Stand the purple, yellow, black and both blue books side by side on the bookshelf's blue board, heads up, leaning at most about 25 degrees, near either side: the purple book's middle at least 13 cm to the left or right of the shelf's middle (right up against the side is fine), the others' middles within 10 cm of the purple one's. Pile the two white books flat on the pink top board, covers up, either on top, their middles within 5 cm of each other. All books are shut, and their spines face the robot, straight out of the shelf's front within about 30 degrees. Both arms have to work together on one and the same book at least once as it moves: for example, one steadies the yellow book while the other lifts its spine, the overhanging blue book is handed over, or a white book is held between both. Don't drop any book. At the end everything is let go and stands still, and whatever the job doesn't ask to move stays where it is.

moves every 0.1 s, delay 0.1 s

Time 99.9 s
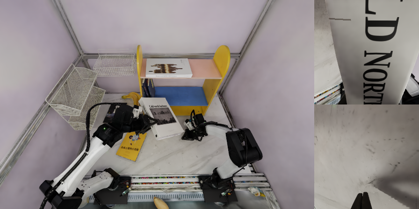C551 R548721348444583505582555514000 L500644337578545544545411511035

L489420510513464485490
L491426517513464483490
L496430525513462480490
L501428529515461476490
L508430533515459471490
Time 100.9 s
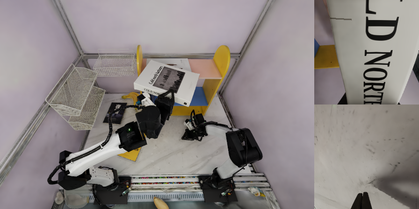C551 R548721348444583505582555514000 L519600348534494594501400493035

L516495528505470493490
L516504522502476501490
L505503511500484503490
L497499504500489502490
L493497500500493501490
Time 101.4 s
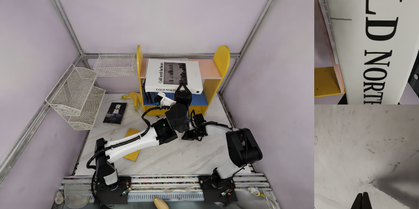C551 R548721348444583505582555514000 L529601358506487599500401487035

L494496499500495500490
L497499499499497501490
hold
L500502500
L501504501
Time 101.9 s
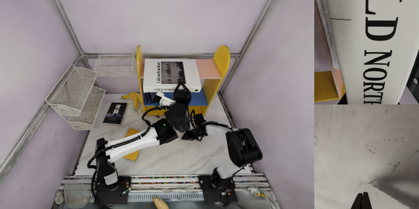C551 R548721348444583505582555514000 L527599358501486599499401486035

L502505501
L503505501
L503504501
L502503501
hold
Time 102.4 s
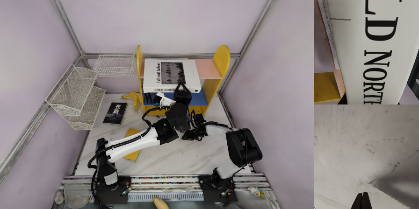C551 R548721348444583505582555514000 L528600358501487599501401487035

hold
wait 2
L502503507500501501490
L505507515498502503490
L507510528498503503490
L508512540497503502490
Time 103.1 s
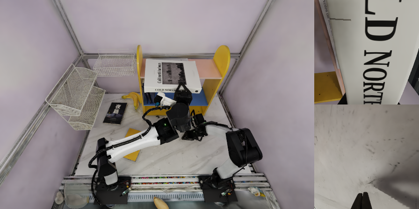C551 R548721348444583505582555514000 L528601360501488599503401488035

L506512548497503501490
L507512549497503500490
L507509548498504499490
L506508548498503498490
L505506545499503496490
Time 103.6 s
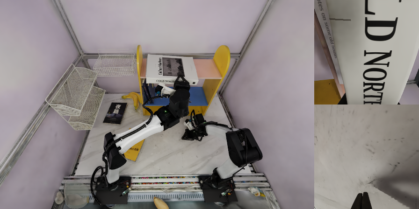C551 R548721348444583505582555514000 L529605378501491600506401491035

L503504542500503495490
L502506533500502495490
L501508525501502495490
L500509516501501495490
L500509511501501495490
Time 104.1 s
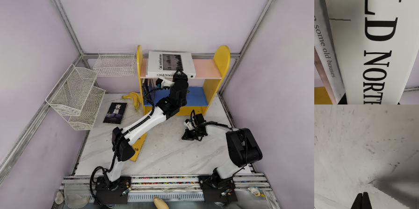C551 R548721348444583505582555514000 L530608393502492600504400492035

L499509508501501496490
L499511507501500497490
L499511506
L498506504501500497490
L496501503501500496490
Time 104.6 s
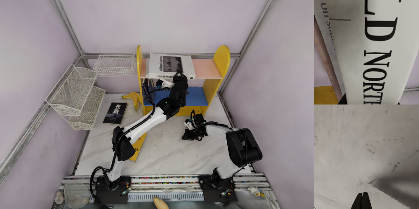C551 R548721348444583505582555514000 L531612394503494600504400494035

L496500503501500497490
L496501503501500497528
L496501503501499497528
L495500503501499497525
L495501502
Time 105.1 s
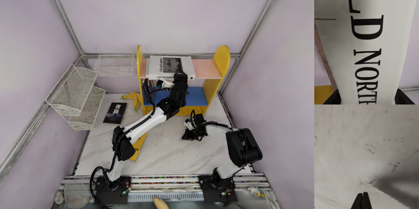C551 R548721348444583505582555514000 L531612395503493600503400493061

L496501501
L498499500
L497494493501500498500
L496491488502499497500
L496491479502499497500
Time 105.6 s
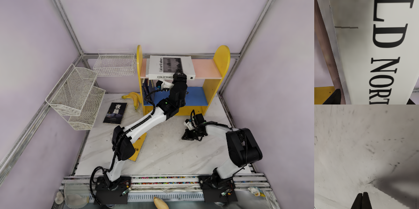C551 R548721348444583505582555514000 L530614395502493600501400493061

L495490471502499497500
L497490465
L498491464501499499500
L497493470
L497497477500498502500
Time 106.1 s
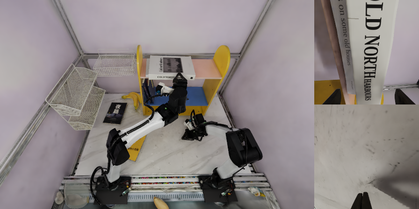C551 R548721348444583505582555514000 L530613386504492600499400492061

L497499486499498503500
L497499492499498503500
L497498494500498503500
L498498495500499503500
L498498495
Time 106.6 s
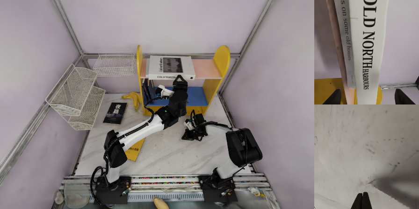C551 R548721348444583505582555514000 L530613382502492600499400492061

L498497495
L498497495
L499498497
hold
L501503500
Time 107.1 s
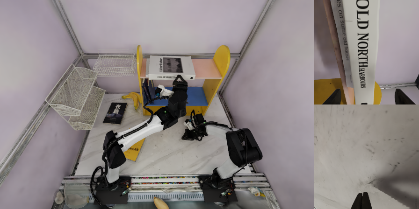C551 R548721348444583505582555514000 L529612381502492600500400492061

L501503501
L501503501
L501502501
L501502500
L501502500
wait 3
R489496505504505501500 L499505501497499502493
R477493510507510502500 L497510501494499504493
R458490501506515502500 L492511500492499505480
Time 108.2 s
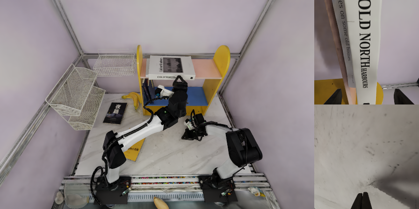C551 R547721349444582508583555513000 L529613381502493600503400493057

R444488489504518503500 L487508500492498503484
R436489477500521503500 L481496499494498499474
R436492472498524502500 L478486498496497495482
R439496471496526500500 L481481498498498493484
R441498471496526498500 L483479500500498492493
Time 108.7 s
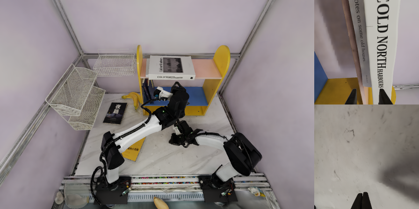C551 R519719336446583515584555503000 L526616380502503600508400503019

R442497477498525498500 L487484509500499494500
R442496483500524499500 L491488517501499495500
R453495489501520500500 L494491525501499496500
R464495494502517500500 L499498529
R483498501502512500500 L505506533
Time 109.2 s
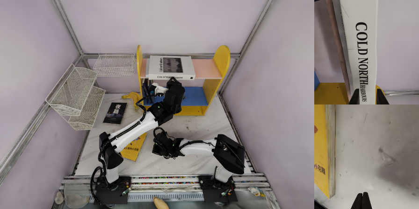C551 R496717324449584521584553489000 L521611383499501600502400501016

R495500504501509499500 L508511533498502501500
R503502505501506499500 L508510533497502501500
R503502504501504499500 L506508533
R502502503501503499500 L504505533499501499500
R502502503502503499500 L503506534500501498500
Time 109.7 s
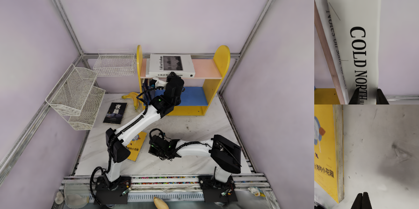C551 R493716324451583525582554483000 L522611393499502600502400502016

R502502503 L503504526501500497500
R501502501 L503502517501500496500
L503500500502500496500
L504498487502501496500
L501507473500505500500
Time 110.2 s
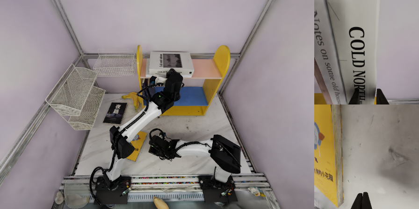C551 R493717325452583528582553481000 L522611399499501600501400501016

L496508459498509502500
L482515458496515507500
L472521464494520510500
L463540470490526516500
L458557475487530521500
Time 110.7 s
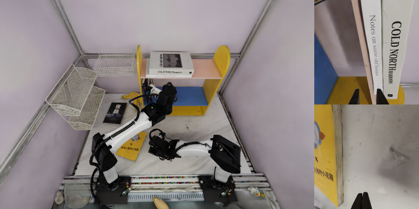C551 R493716325452583528582554482000 L516624384513512598515402510016

L456570472484534524495
L457576467482537526495
L458577461480539525500
R501502499 L458578457479541524500
L458578453479542523500
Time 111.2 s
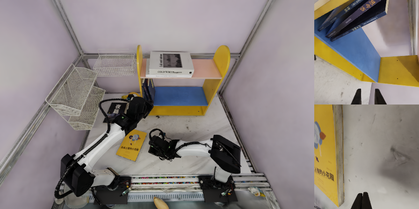C551 R493716325452583528582554482000 L491651373537542583548415522012

R501502500 L457577450478542522500
R501501500 L458572449480543520500
L458566450482543519500
L458562456485542518500
L458562462487542518500
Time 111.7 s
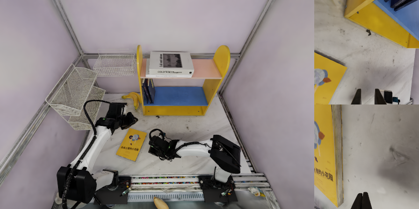C551 R493717325452583528582554482000 L467678358547573550577439516012

L454563470489541520495
L451561475491540521495
L449560479492538521500
L447559482492535521500
L455550483492528517496
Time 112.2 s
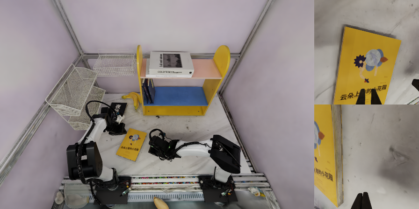C551 R493717325452583528582554482000 L448703350541590517591461488003

L465542483492522513500
L479525486494514508500
L489514491496508504500
L494507495497504502500
L497506496497501501500
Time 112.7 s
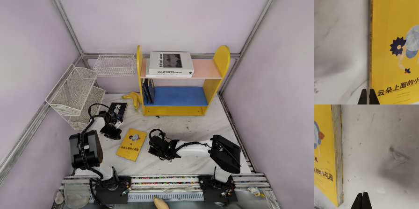C551 R493717325452583528582554482000 L438714346531595504591472470000

L497505496497500500500
L498505497497499499500
L499505497497499499500
L499503498
hold
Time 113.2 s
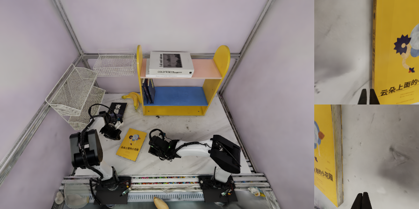C551 R493717325452583528582554482000 L437715345530595502591472469000

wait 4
R497501501 L500501502501500500500
R493502502 L499503504
R486505505500499501500 L497507506503500500500
R479506508 L496510507503500501500
R474504510501499504500 L496513506504500501500
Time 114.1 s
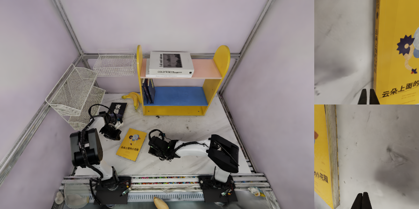C551 R493720325454585526584552482000 L436716345530595502591472470000

R472501511502499506500 L497515505503500501500
R478503508502500505500 L497516503
R483506506502500504500 L498516502501500500500
R488506505501500503500 L500513499500501500500
R491505504501500502500 L501511497499501500500
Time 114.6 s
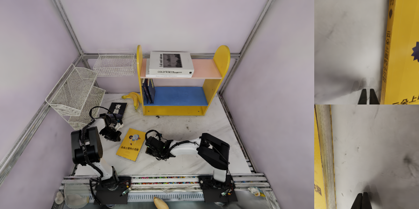C551 R488725327453584526584552482000 L435722345530595503591472470000

R493502503 L501506498
R494502502 L500504500
R495502502 L500502501
R496502502
R496502502
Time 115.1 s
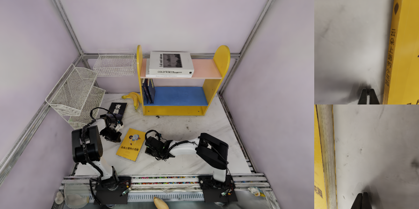C551 R487725327452584526583553483000 L436724345530595502591471471000

R496502502
R497502502
R498502501
hold
hold
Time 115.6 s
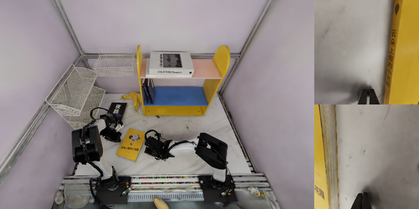C551 R486725328451583527582554483000 L435724345530595502591472470000

hold
R501502500
R502502500
R502502500 L503500500501499500500
R502502499 L506500500
R502502499 L513500498
R502502499 L520500495501498500500
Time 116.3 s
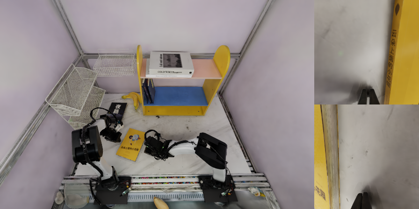C551 R485725328451583527582554483000 L436724345530595503591472470000

R502502500 L527500493
R502502499 L529500490500497499500
R502502499 L529500489498496498500
R502503499 L530500487498496498500
R505506498499500497500 L528500486497497497500
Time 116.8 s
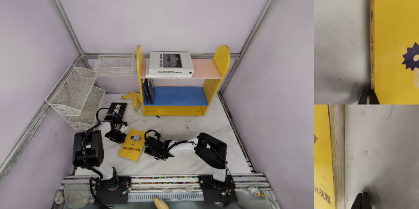C551 R485725328451583527582554483000 L444724343528596505591475468000

R508509497498500496500 L526500485497497497500
R509511496498500495500 L520500487496497497500
R511513495498500494500 L516500488496498497500
R511513495498500494500 L511500490496498497500
R511513495498500494500 L511500490496499496500
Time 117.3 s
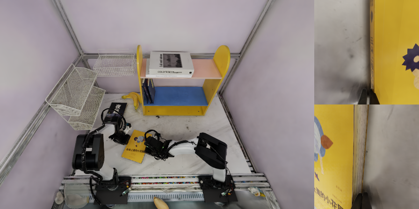C551 R485725328451583527582554483000 L450724341527596505592476469000

R511513495498500494500 L511500490496499496500
R510512495498500494500 L511500490496499496500
R510513496498500494500 L511500490497499496500
R510512496498500495500 L511500490497499496500
R510512496498500495500 L510500490496499495500
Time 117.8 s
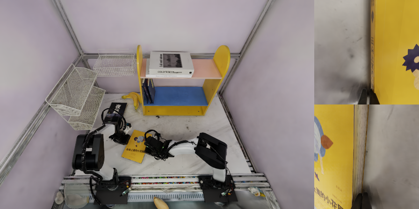C551 R485725328451583527582554483000 L450724341526596505592477469000

R510512496498500495500 L511500490496500495500
R511513495498500494500 L511500490496500495500
R511513495498500494500 L511500490496500495500
R505509497498500497500 L514499484492500492500
R500504499499500499500 L518498478489501488500
R496501500500500501500 L522492473485502484500
R492498501501500503500 L526486468482502480500
R492498501501500503500 L527479467481501479500
R493498501501500503500 L529472469483501478500
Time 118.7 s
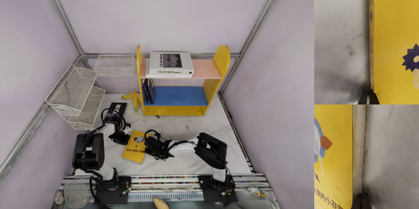C551 R485725328451583527582554483000 L450724340528596502592474471000

R493499501 L532465470484501475514
R494499501 L534461470484501472506
R495500500500500502500 L535457472483501467510
R495501500 L537455472482501463500
R496502500500500501500 L535456477482499461515
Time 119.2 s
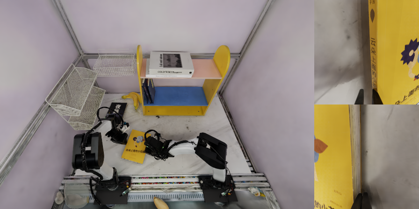C551 R485725328451583527582554483000 L449717338536593495590464474008

R498503499 L535459479482499461511
R499505499499500500500 L536461481484499461515
R501506498499500499500 L537462482485499462510
R502507498 L539464484486499462514
R504508497499500497500 L540465485486499462510
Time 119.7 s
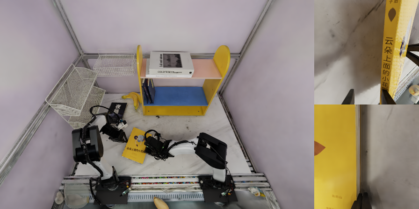C551 R485725328451583527582554483000 L450710339558580488578441478030

R505510497499500497500 L543466484486498463510
R506511496498500496500 L545466484486497463505
R507512496498499496500 L547467483486497465500
R507513496499498496500 L548469483486498466500
R506513495499498495500 L544477483487499471500
